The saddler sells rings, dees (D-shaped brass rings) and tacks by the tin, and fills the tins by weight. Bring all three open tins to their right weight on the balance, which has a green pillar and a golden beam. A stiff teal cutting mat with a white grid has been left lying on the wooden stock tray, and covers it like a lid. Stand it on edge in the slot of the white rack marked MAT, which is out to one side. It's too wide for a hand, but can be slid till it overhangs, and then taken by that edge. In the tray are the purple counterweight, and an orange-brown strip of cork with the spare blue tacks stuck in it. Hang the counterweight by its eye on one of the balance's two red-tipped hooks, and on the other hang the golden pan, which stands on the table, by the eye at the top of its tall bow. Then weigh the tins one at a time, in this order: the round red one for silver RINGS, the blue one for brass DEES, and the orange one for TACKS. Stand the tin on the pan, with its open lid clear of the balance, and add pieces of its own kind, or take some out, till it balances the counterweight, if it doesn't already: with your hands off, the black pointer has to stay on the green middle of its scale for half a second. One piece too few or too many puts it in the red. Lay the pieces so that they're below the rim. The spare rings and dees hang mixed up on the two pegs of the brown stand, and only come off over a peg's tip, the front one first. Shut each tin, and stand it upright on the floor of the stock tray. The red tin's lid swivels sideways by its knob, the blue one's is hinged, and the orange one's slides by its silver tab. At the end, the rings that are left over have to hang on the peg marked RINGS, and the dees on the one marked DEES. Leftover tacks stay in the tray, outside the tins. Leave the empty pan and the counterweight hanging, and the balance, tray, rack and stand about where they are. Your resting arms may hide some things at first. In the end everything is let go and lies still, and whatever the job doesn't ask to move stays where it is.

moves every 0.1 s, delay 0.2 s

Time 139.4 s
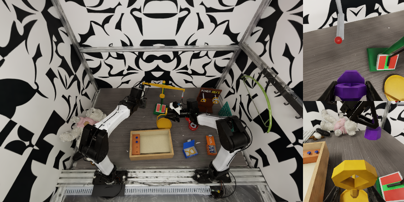C552 R525688375404526513513499599037 L486678399520567572596500473040

L499462517515496496490
L500471512512498496490
L501478508510499497490
L501483505507500497490
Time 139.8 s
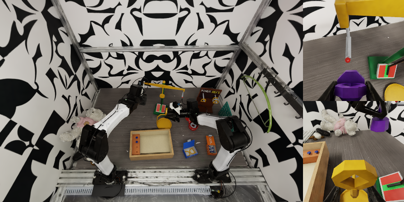C552 R525688375404526513513499599037 L486671404519559578597500476040

L501487502505500498490
L501491500503500499490
L500495499
hold
